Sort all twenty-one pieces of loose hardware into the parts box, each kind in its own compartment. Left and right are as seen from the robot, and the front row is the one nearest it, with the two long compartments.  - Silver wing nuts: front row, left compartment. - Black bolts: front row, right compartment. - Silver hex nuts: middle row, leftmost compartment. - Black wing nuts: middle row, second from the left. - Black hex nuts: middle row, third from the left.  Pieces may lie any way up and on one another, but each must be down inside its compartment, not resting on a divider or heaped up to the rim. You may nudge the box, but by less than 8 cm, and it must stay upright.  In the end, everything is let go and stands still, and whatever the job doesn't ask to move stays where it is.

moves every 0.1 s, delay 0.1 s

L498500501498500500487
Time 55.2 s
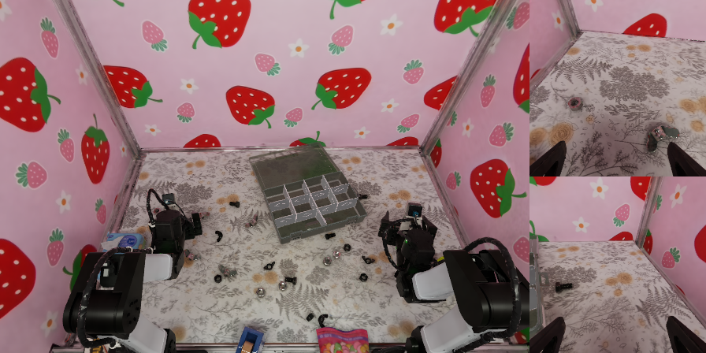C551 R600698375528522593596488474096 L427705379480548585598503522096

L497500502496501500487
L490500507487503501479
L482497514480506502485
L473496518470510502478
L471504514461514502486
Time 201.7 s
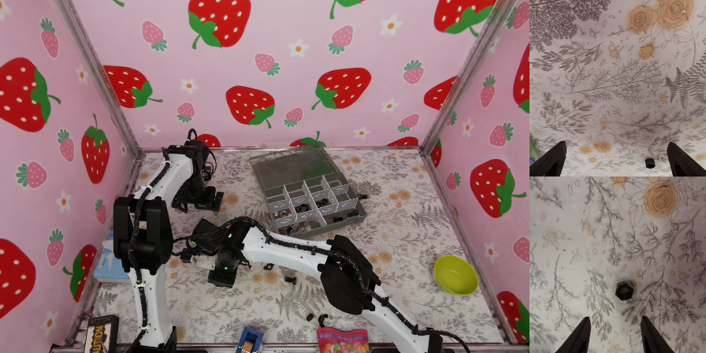C551 R464714334471596503514501599049 L446703380499600500599501489095

R501503506
R501503504
R501503501
R501503499
R501502498
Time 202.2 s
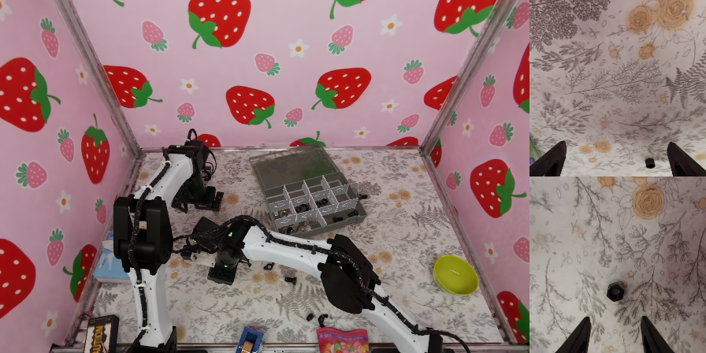C551 R463714336471596506516499599049 L446703380499600500599501489095

R501502498
R502502498
R502502498
R502502498
R501501498
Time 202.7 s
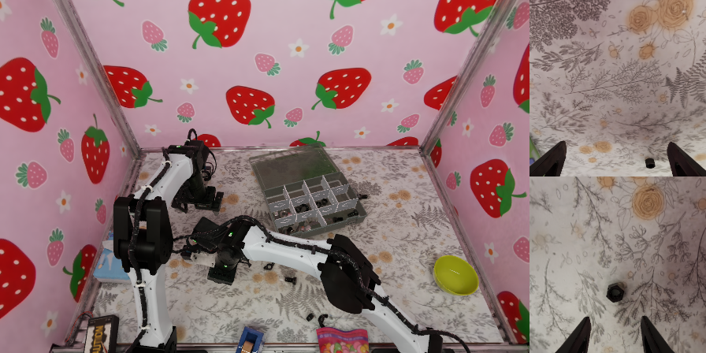C551 R464714336471596506516499599049 L446703380499600500599501489095

hold
hold
R500500499499503500500
R500500499498507500500
R499504499495515500500
R497509500493522501500
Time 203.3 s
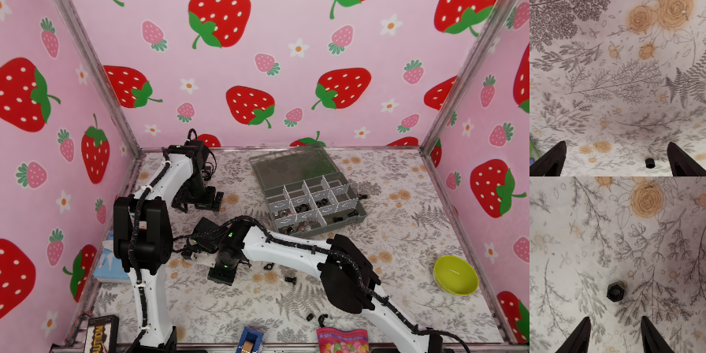C551 R464714336471596506520500598049 L446703380499600500599501489095

R493522501493520501500
R489532501495515501500
R489529501497509501500
R491520501499505501500
R492505501500502502500
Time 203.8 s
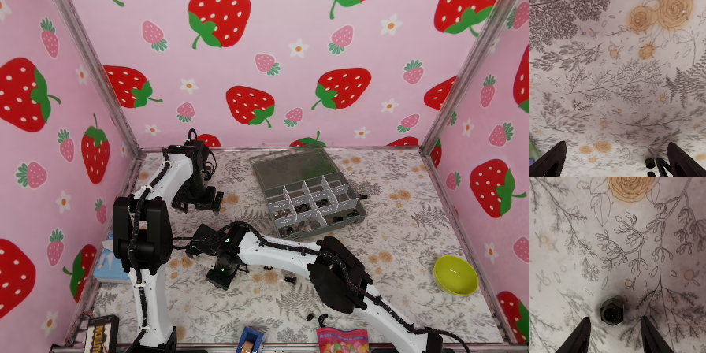C551 R463723336474596505537506593049 L446703380499600500599501489095

R493497501501501503500
R493496501501501503500
R493496501501500503500
R494497502
R495497501
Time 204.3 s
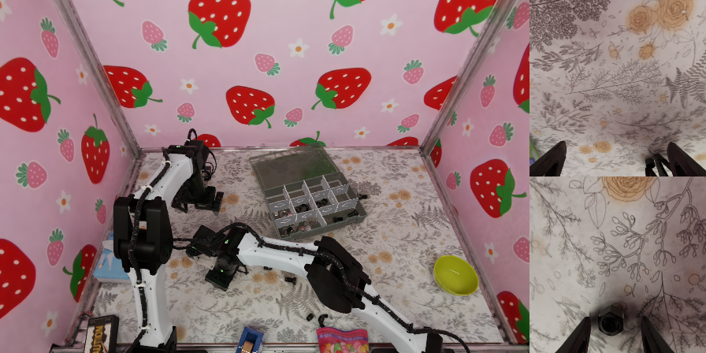C551 R462725336473596505539506592049 L446703380499600500599501489095

R497497500
R498498499
R499498500
hold
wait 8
R499499499500500500460
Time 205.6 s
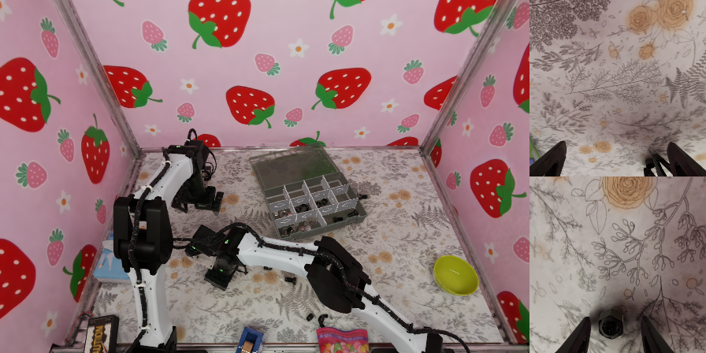C551 R461725337472596506539506592049 L446703380499600500599501489095

R499499499500500500460
R500499500500500500471
R500499500500500500480
R500499500500500500480
R500499500500500500480
